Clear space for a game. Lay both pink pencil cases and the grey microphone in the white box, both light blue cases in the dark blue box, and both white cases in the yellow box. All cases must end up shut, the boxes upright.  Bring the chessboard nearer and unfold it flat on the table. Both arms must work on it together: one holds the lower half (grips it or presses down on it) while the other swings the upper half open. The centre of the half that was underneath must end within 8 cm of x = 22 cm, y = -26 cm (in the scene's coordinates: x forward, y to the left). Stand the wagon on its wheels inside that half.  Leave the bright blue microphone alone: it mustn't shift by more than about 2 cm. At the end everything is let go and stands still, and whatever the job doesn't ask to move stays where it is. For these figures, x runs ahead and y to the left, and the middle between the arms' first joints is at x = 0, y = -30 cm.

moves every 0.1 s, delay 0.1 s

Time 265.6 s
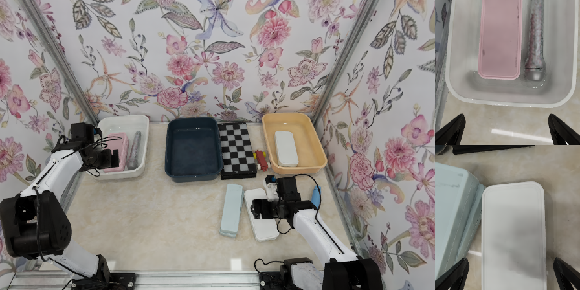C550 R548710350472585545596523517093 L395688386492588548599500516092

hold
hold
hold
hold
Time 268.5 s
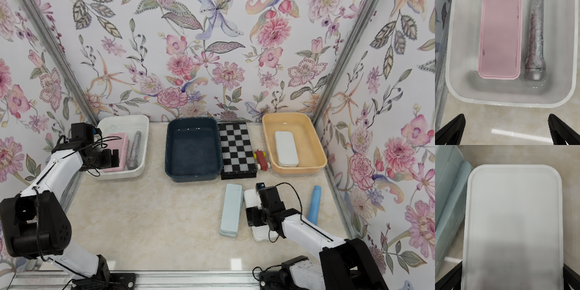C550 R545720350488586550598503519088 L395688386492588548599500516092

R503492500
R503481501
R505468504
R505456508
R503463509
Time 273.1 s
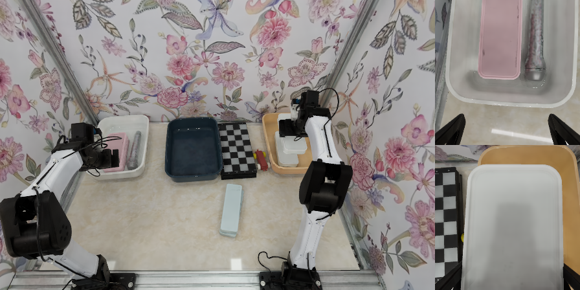C550 R583679421500585553600500500088 L395688386492588548599500516092

R513540525495501501490
R510546521495501501490
R507549518496501501490
R506551515497501501490
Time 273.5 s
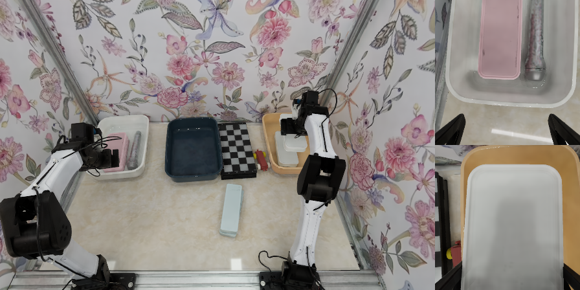C550 R587689428500587550600501498088 L395688386492588548599500516092

R505548514
R504542510499502501490
R502543506
R501541505
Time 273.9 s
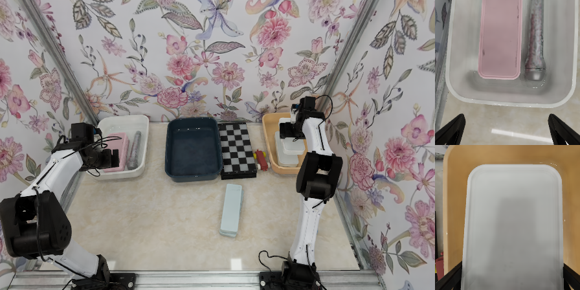C550 R588697431501586551600501498088 L395688386492588548599500516092

R501540504
R501538503
R501536501
R500534500
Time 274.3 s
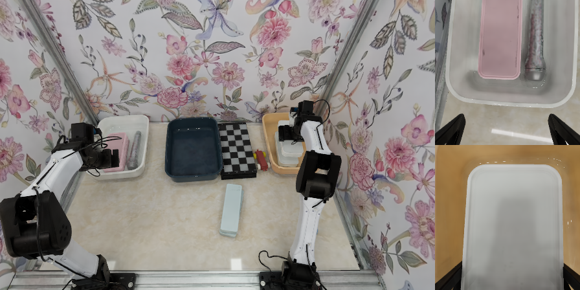C550 R588702432501586551600501498088 L395688386492588548599500516092

R500533500498501501490
R500533499497501501490
R500533499497501501490
R500530499497501501490
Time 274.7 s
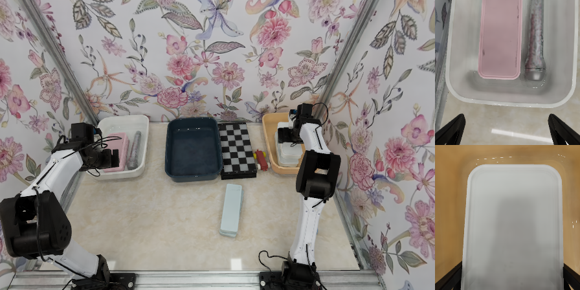C550 R588704432501585552600500498088 L395688386492588548599500516092

R500529498497501501490
R500528497496502501490
R500527497496502501490
R500526497496501501490
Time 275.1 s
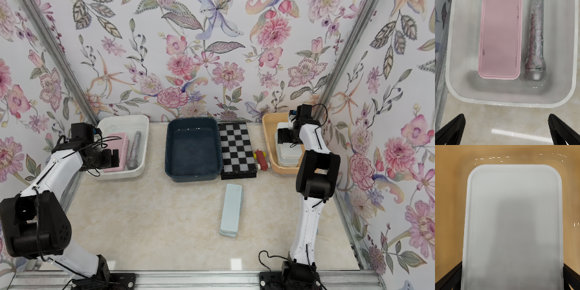C550 R588705433501585553600500498088 L395688386492588548599500516092

R500525497496501501490
R500526497496501501490
R499523496496501501514
R500515496497501501506
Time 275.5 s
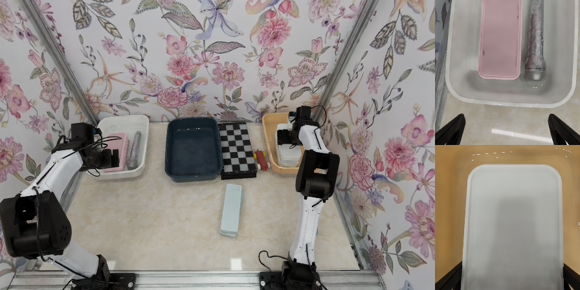C550 R588710432500587550600501498088 L395688386492588548599500516092

R500504499499501501506
R501498501
hold
hold
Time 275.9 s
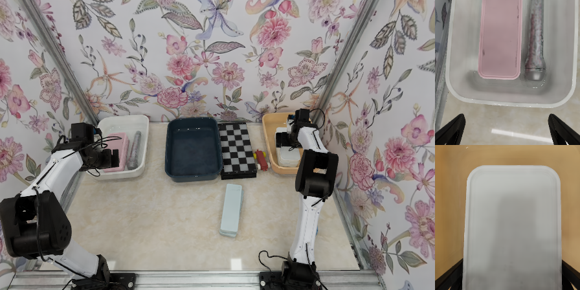C550 R588712432500587549600501497093 L395688386492588548599500516092

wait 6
R499485496 L513499497
R499472492 L527498493500501500500
R498465481500501500500 L538499489
R496458472 L543498486500501500500
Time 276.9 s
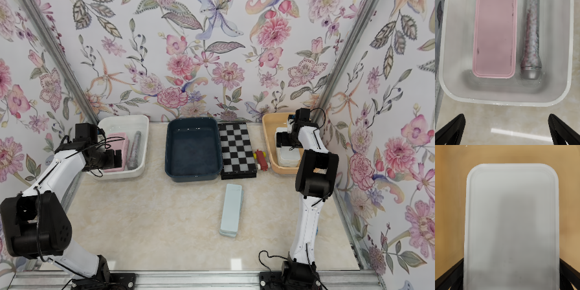C550 R588711430500588547600502496093 L402689385493588547599500514092

R495455463503503499500 L539497485501500500500
R494456459503504499500 L537499485
R495462459503505499500 L536501484500499500500
R496468461503506499500 L536502485
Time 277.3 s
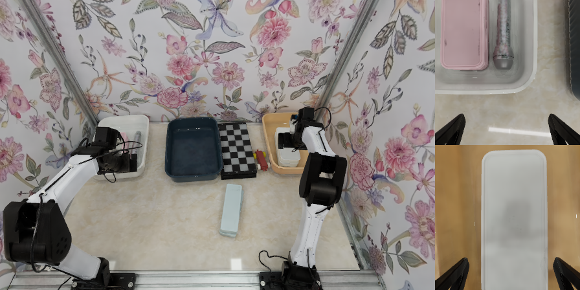C550 R586700418500588547600503494093 L417690381496588547600500509092

R496472460503506498500 L535501485501499500500
R496472460503506498500 L535501485
R495472460504506498500 L535501486501499501500
R495472460504506498500 L535501487501499501500
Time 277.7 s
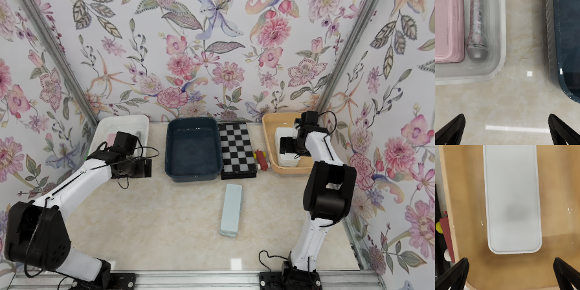C550 R585694405503588547599503488093 L431691377498588547600500505092

R494478459503505498500 L534502486501499501500
R495483459503504498500 L533504486500499501500
R496490470502503499500 L533506486500499501500
R498493483 L533508486499499502500
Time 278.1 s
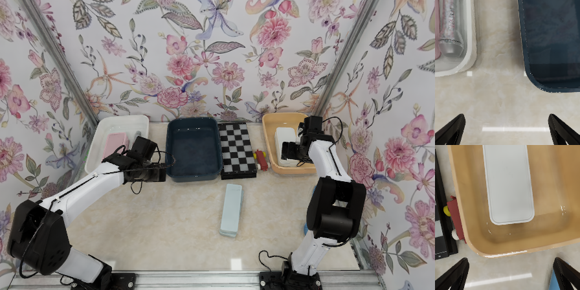C550 R583689393506587548599503484093 L444691373501587549600499501092

R498495494 L534510487499500502500
R498497495 L534509488499500502500
R498497495 L535506490500500502500
R499497495 L536502492501500501500
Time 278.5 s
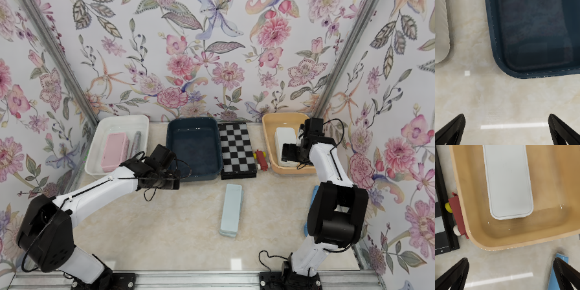C550 R583688393506587548598503483093 L457695368502589546600500496092

R499497496 L537501493
R500495498 L536502493501499501500
R500496500 L536503492501500501500
R500498501 L536504492501500502500
